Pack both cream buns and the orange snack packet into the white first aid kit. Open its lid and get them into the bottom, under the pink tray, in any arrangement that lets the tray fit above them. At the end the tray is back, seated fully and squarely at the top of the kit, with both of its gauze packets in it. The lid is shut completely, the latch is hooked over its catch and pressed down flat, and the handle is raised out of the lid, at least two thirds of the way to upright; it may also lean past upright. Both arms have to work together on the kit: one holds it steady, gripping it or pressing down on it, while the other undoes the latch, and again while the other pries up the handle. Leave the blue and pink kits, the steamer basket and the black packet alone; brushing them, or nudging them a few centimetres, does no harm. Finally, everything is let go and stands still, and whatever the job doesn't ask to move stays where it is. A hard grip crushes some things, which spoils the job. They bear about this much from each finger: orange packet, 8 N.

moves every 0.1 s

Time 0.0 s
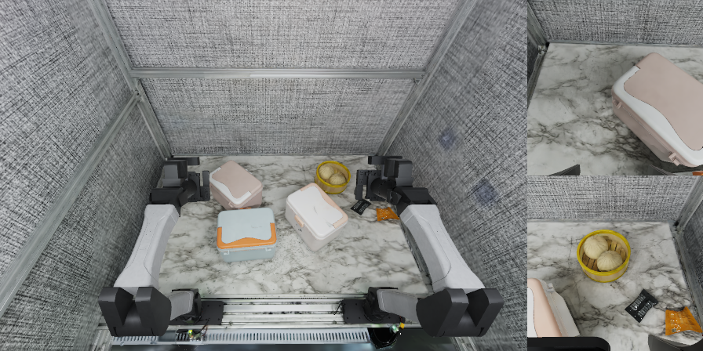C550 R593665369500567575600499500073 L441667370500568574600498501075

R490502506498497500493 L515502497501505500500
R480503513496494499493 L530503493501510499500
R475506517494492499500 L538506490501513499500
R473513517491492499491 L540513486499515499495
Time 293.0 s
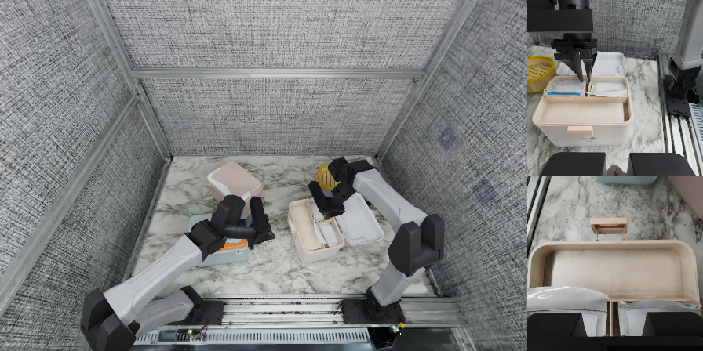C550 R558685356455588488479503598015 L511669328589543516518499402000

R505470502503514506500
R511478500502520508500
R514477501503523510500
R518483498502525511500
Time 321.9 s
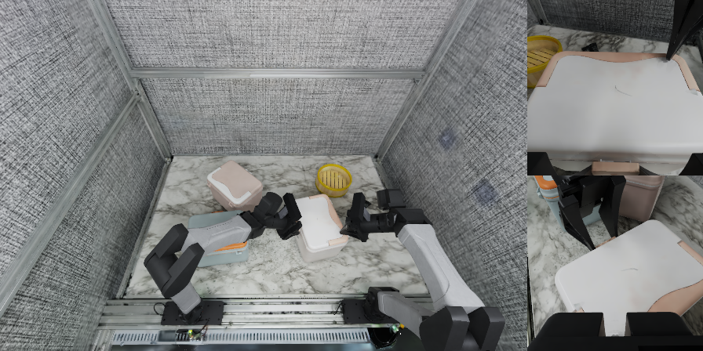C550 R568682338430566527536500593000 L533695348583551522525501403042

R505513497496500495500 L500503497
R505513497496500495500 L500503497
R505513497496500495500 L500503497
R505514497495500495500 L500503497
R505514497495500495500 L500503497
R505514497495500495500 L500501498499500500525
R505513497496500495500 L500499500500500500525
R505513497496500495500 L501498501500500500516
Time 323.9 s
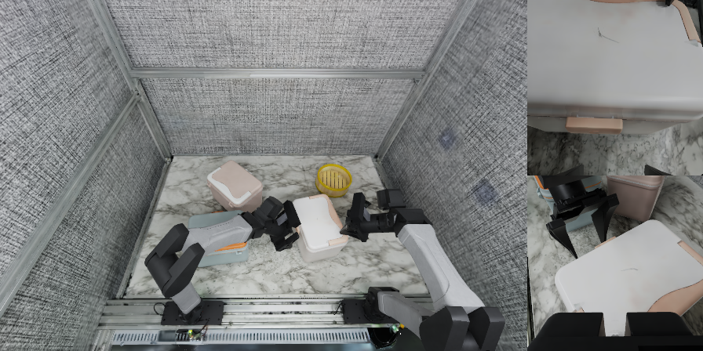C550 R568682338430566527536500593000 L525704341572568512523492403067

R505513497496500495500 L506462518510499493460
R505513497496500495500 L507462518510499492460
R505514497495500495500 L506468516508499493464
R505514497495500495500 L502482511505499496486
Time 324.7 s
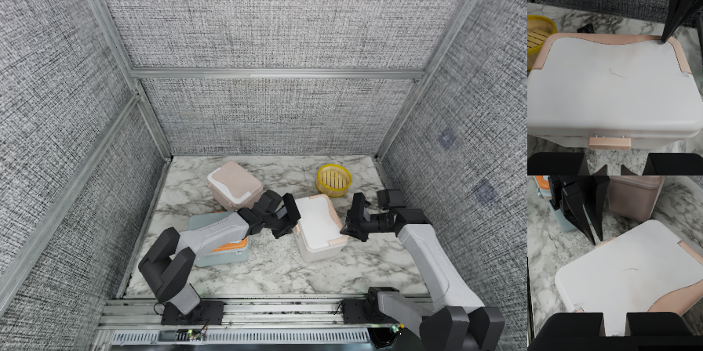C550 R568682338430566527536500593000 L527694345577561519524500403014

R505514497495500495500 L499502500
R505513497495500495500 L499502499
R505513497496500495500 L502504500499500500494
R505513497496500495500 L504506500499500500494
R505513497495500495500 L504506500
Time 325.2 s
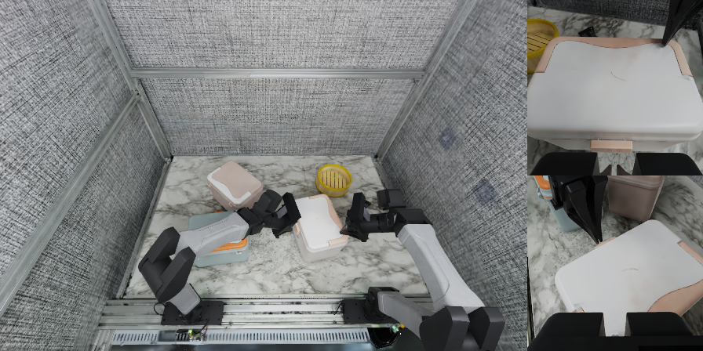C550 R568682338430566527536500593000 L528693346577560519524501403007

R505514497495500495500 L504510499498500501495
R505513497495500495500 L506512499498500502492
R505513497496500495500 L505513498497500502500
R505513497496500495500 L504513498497500503500
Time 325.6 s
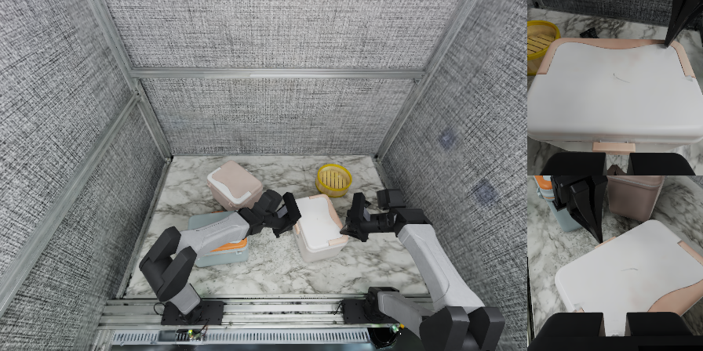C550 R568682338430566527536500593000 L528694347577560520524501403000

R505513497495500495500 L504511498497500502500
R505514497495500495500 L504509498497500502500
R505513497495500495500 L504509498497500502500
R505513497496500495500 L504509498497500501500
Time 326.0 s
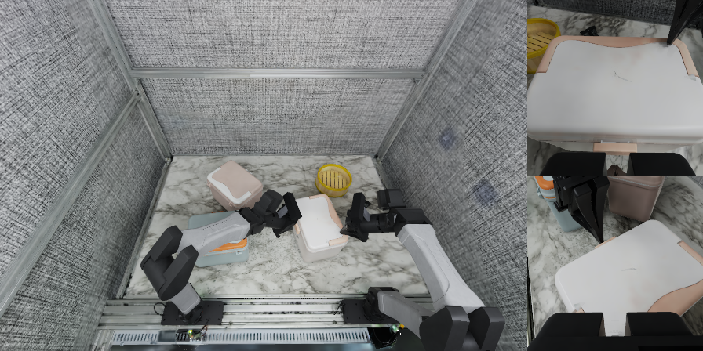C550 R568682338430566527536500593000 L528695347577561520525501403000

R505513497496500495500 L503507497
R505513497495500495500 L503504497
R505514497495500495500 L502501497
R505513497496500495500 L502500499
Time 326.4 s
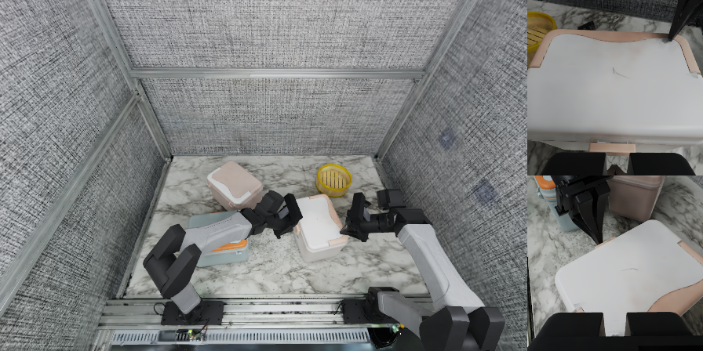C550 R568682338430566527536500593000 L529696346576562519525499403000

R505513497496500495500
R505513497495500495500
R505514497495500495500
R505513497495500495500 L503500501501501500500
R505513497496500495500 L504500502
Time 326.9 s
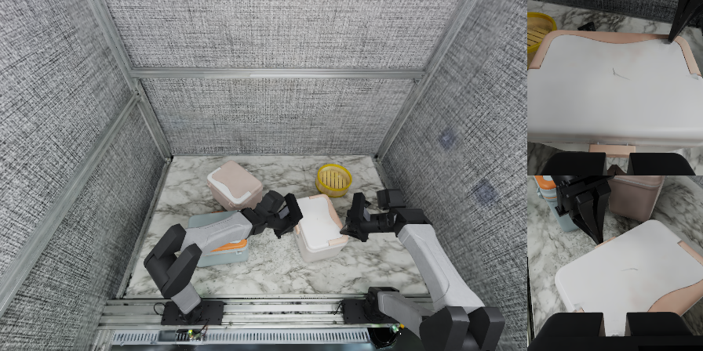C550 R568682338430566527536500593000 L529696346576562519525499403000

R505513497496500495500 L505500503500502500500
R505513497495500495500 L505500504
R505514497495500495500 L506498502
R505513497495500495500 L506496501
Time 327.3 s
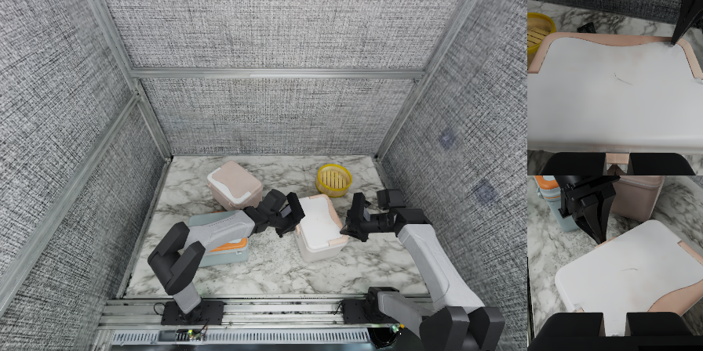C550 R568682338430566527536500593000 L531697347576562518524498403000

R505513497496500495500 L508494500
R505513497496500495500 L510492500
R505513497496500495500 L509492500
R505514497495500495500 L509492499502502498500
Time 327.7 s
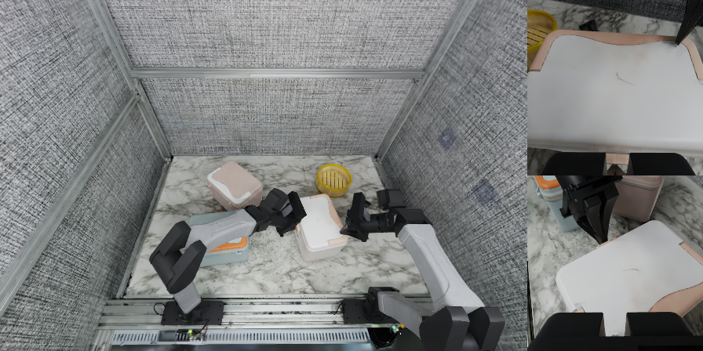C550 R568682338430566527536500593000 L531697348575564519525499403000

R504514497495500495500 L508492497501503498500
R504514497495500496500 L508492497501503498500
R505513497495500496500 L508492497501503497500
R504513497495500495500 L508492497501503497500
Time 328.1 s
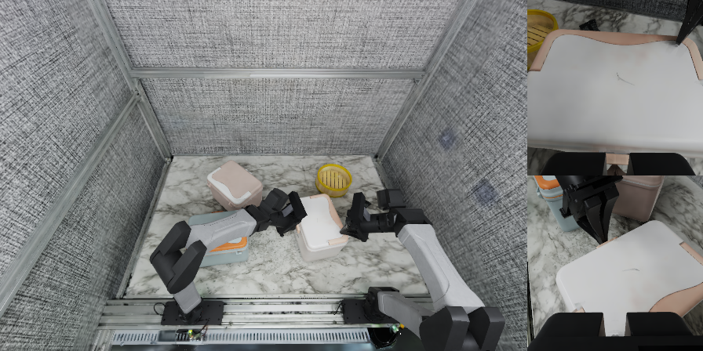C550 R568682338430566527536500593000 L531697348574564519526499403000

R504513497496500495500 L508492496501503497500
R504513497496500496500 L508492497501503497500
R504513497495500496500 L505495497501503497500
R504514497495500496500 L503497497501503497500
R504513497495500495500 L500499497500503497500
R504513497495500495500 L498501497500503497500
R504513497495500496500 L492496494500504498500
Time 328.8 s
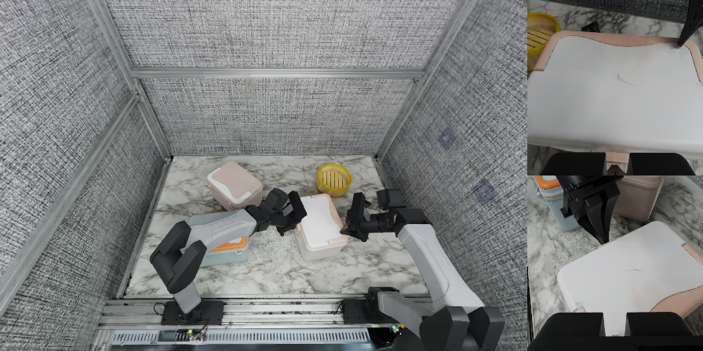C550 R568682338430566527536500593000 L531696349575563520526500403000

R504513496495500496500 L487491492499504498500
R502504499495500496500 L484480491499504498500
R499495503495500496500 L481468491499503499500
R500488499496499495500 L473462497501499499500
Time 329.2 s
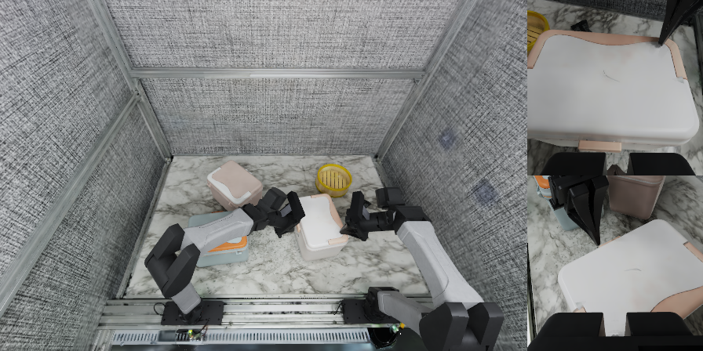C550 R568682338431568524536503593000 L529692345575564514522496403000

R502485492497499494500 L467458504503495498500
R502482493500499496500 L466464505503494498500
R503484493504498496500 L462471504503493500500
R503486488506497496500 L457478502501493501500
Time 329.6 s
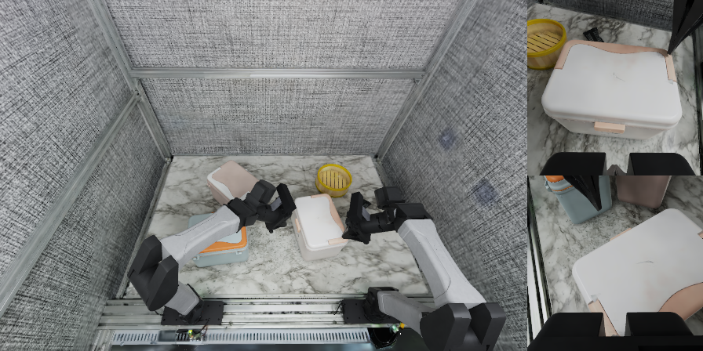C550 R569681332433572519536509593000 L520682345575564519527496404000

R503489483506496495500 L452481502501491502500
R502492488505496496500 L462485503502493501500
R502500490504496496500 L461490500501494501500
R503507490502496496500 L455496498499493503500
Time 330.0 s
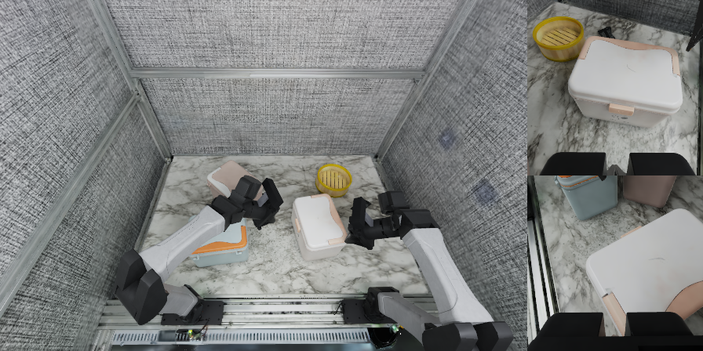C550 R570680328435573519534505594000 L509676346573564524535496406000

R503511487502496496500 L448496497499492503500
R502508491502497497500 L460498497500494502500
R501510495502497497500 L460502494499494503500
R500513499503497498500 L455508492497494504500
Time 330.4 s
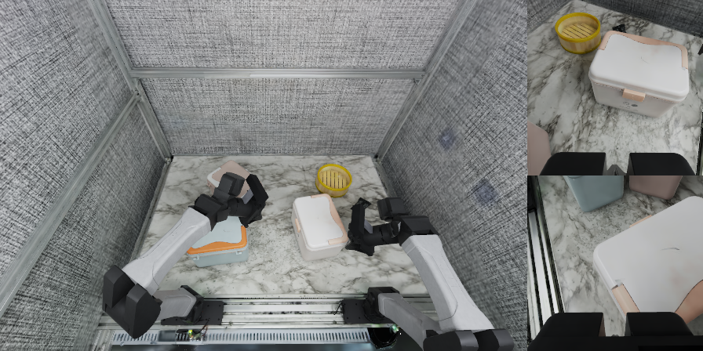C550 R570684324436574518533506594000 L498672346570565530542496409000

R500516501503497498500 L447508492497492504500
R500510501503498498500 L459507493499495503500
R500506505503498498500 L461508491499495503500
R499503508503498499500 L457510490498494504500
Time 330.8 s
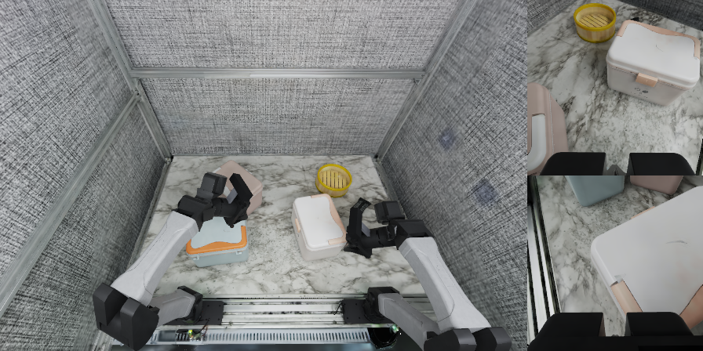C550 R570688325436575518532504595000 L485671346566567535550496413000

R498504510 L449510490497492504500
R498503508 L462508491499495503500
R499502509 L464507491499495503500
R501500512 L460507489498494503500
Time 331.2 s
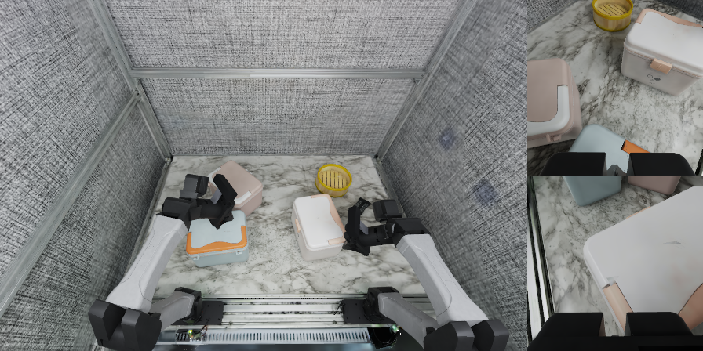C550 R570690327436575518532505595000 L473671345561569538557495418000

R502499516 L452506489499492504500
R502496514503498499500 L464503492501495503500
R502493518505499499500 L466501491502495503500
R503491522506499499500 L462501490501494503500
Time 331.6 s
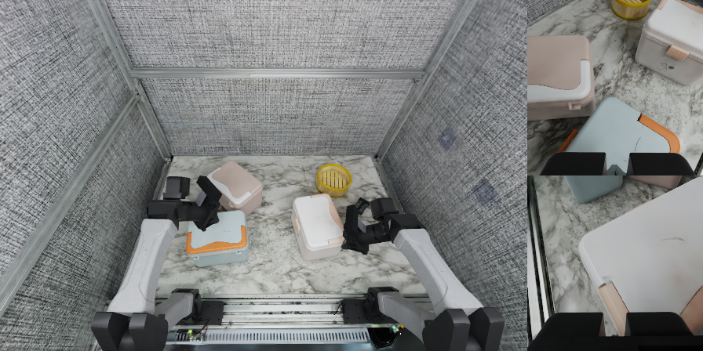C550 R570691328436575515531508595000 L461672343556571542565494424000

R504491526505499499500 L454499490501492504500
R504491523506499499500 L466497493503495503500
R505491523506498499500 L467498493504495503500
R506491524506498499500 L464501490502494503500
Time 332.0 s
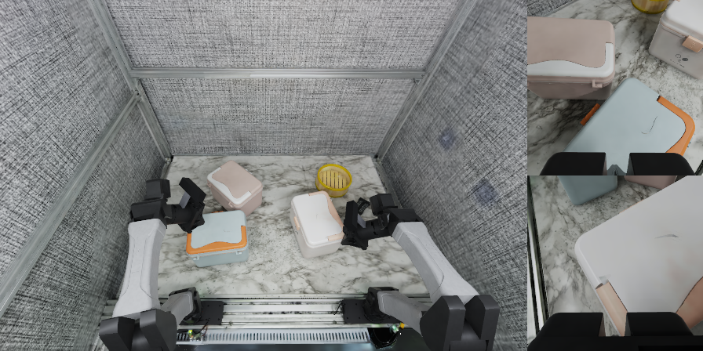C550 R571691332436575514532509594000 L449672342550573547572495431000

R506491527506498499500 L456502489501491504500
R505491523507498498500 L468501492502495504500
R504491523507498498500 L469507492502495503500
R505492525507499498500 L466514490500494502500
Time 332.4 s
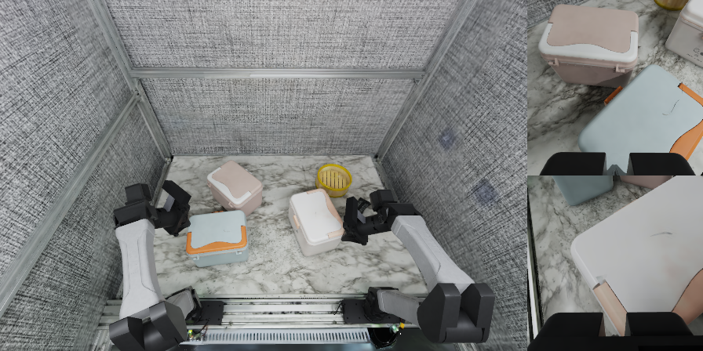C550 R572691336435575514531509595000 L437671341543573553579499438000

R506492528506499498500 L459520487498492502500
R506492524506499498500 L472519487497495501500
R507492526506499498500 L484528488497498501500
R508492530506499498500 L491536488497499500500
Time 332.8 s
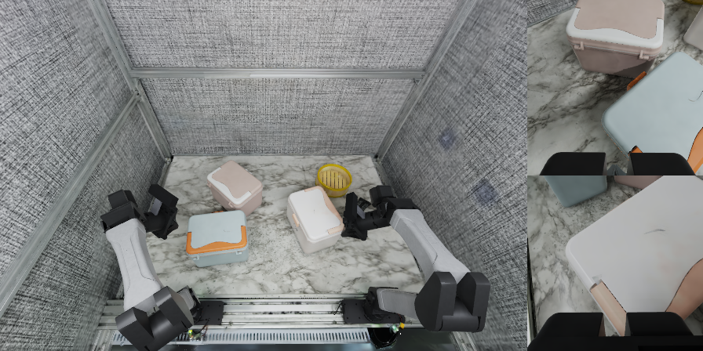C550 R572691340435575514531509594000 L427675340537574556582501443000

R507492527506499498500 L495543488496499499500
R505492521507498498500 L498542488497499499500
R502491509507498498500 L507534489497499499500
R501491502506499498500 L514526488497499498500
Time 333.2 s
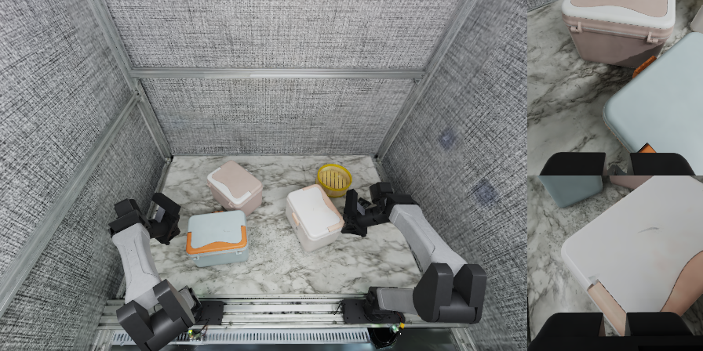C550 R573691342435575515531508595000 L426685340537574556582501443000

R500479501506499498500 L522516489497499499500
R500469500505499498500 L527511490496498499500
R500460503505499499500 L529511490495496498500
R500454510508499499500 L529512489494494498500
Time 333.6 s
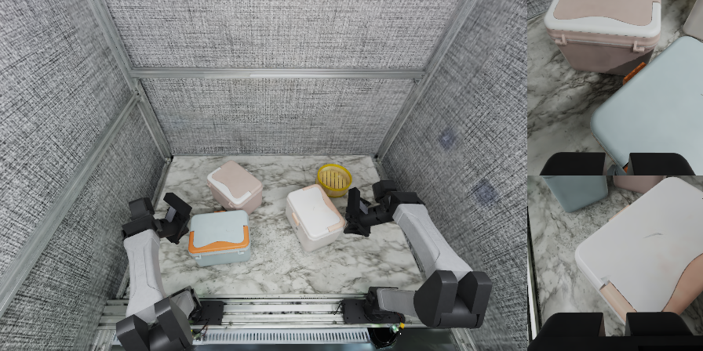C550 R573684340436575514531510594000 L434685342538573557580505441000

R500465510508499499500 L531514488493494497500
R500477509507499499500 L531516487492494496500
R500486507505499499500 L529516487492493496500
R500488506505499499500 L528516488492493497500
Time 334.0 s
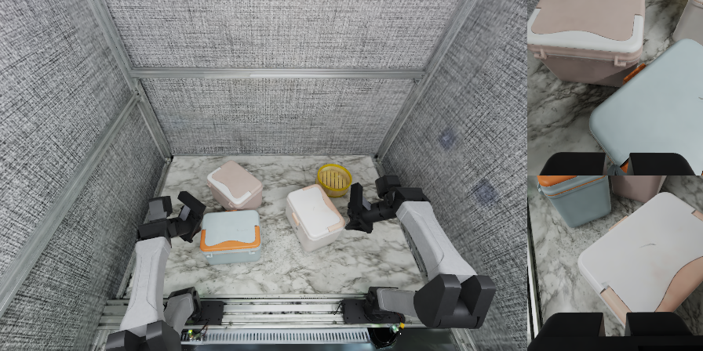C550 R573680341436575515531508595000 L445685343539572557580504440000

R500488507505499499500 L527515488493493498500
R500488507505499499500 L526516489493493498500
R500490505504499499500 L524516489492493498500
R500495503 L523517490492493499500
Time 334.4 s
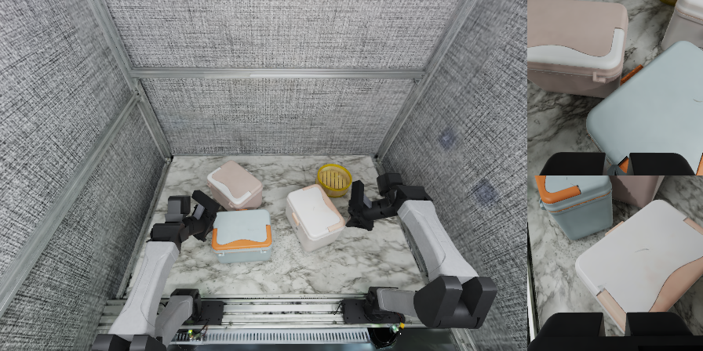C550 R573678342436575518531504595000 L456685343540572556580503439000

R500498501 L512517490493493500500
L502517490493493500500
L489514490494493501500
L484510489495495501500
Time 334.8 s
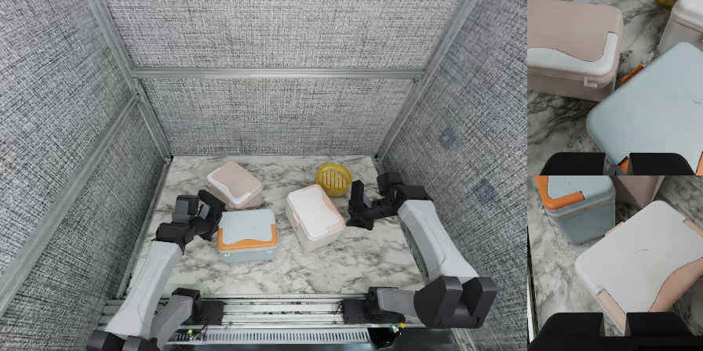C550 R573677343437575518531503595000 L459685343539573556581501442000

L485501489495496501500
L488493492497497501500
L493485497
L494489498
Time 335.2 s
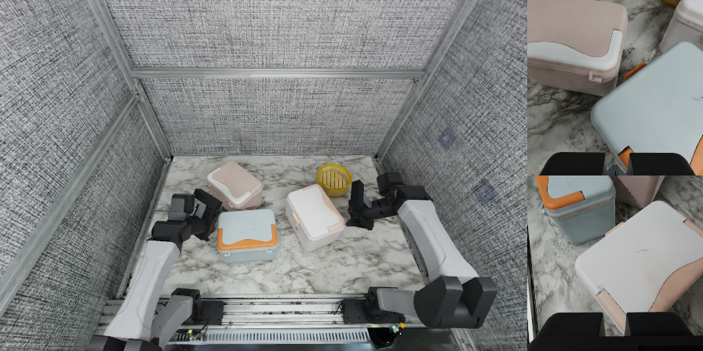C550 R573677343437575518531503595000 L458681341538574555583499444000

L494494497
L494497495498499502500
L494496496
L494495496
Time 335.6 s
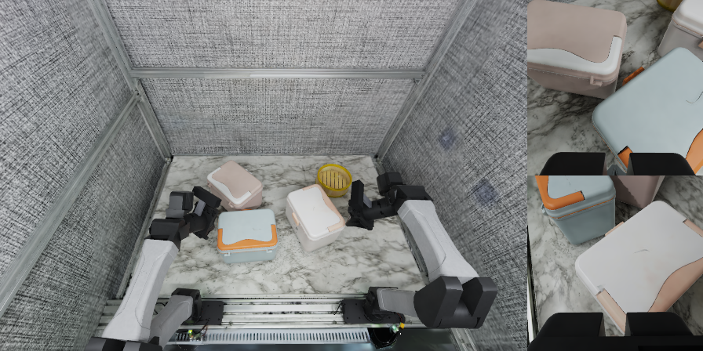C550 R573677343437575518531503595000 L458678341538574555583499444000

L493496496
L493496496
L494498497
L494501497
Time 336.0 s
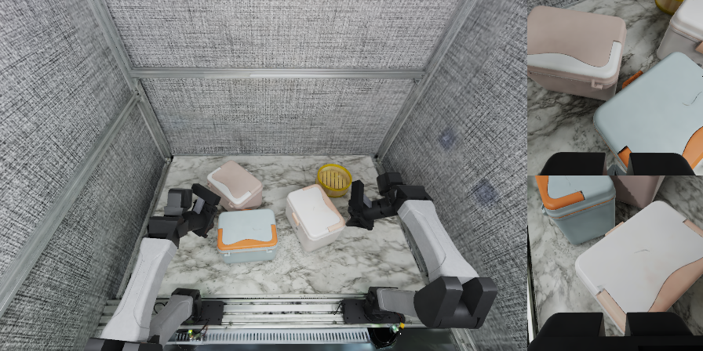C550 R573677343437575518531503595000 L458675341538574556583500444000

L494504496
L493505495498499502500
L493505495498499502500
L494504497
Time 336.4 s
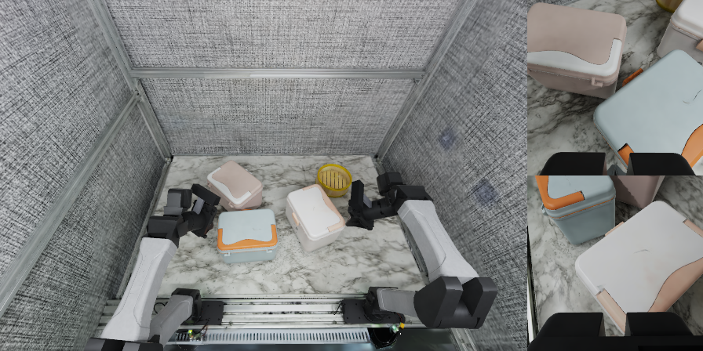C550 R573677343437575518531503595000 L457676341538575555583499444000

L496503498
L497503498
L497503498
L498502498
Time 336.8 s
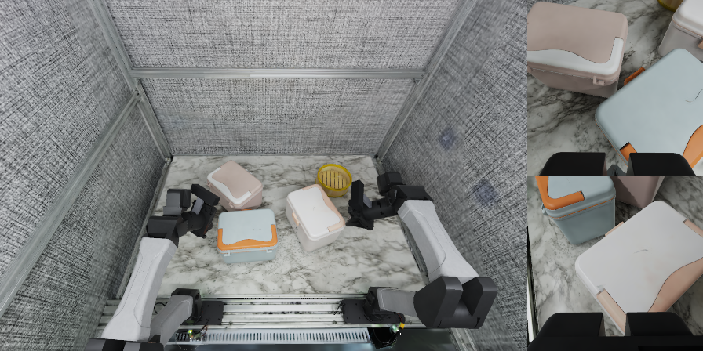C550 R573677343437575518531503595000 L456676341537575555583500444000

L499502498
L499502498
L500502499
L500502499
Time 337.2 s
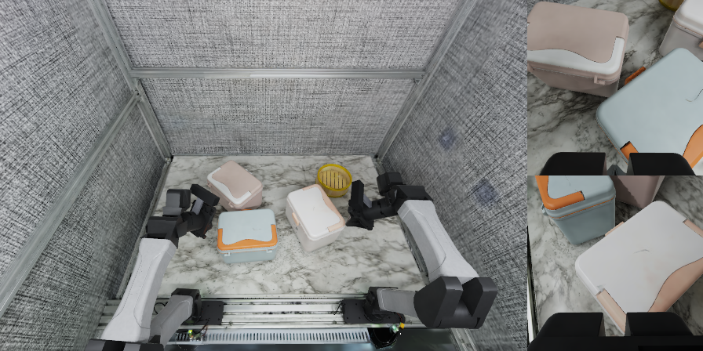C550 R573677343437575518531503595000 L456676341537575555583500444000

L500503499
L500502499
hold
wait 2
R502499514501498504500 L513499504500502499500
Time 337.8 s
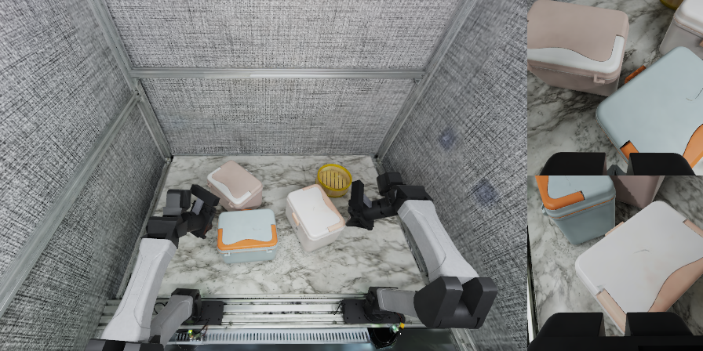C550 R573677343436575518530503595000 L456676340537575555583500444000

R505499529502497509500 L526498508500503498500
R506500542503495513500 L536497511500504497500
R504503533502495512500 L528498510499502497500
R501505533503494513500 L528496511500500497500
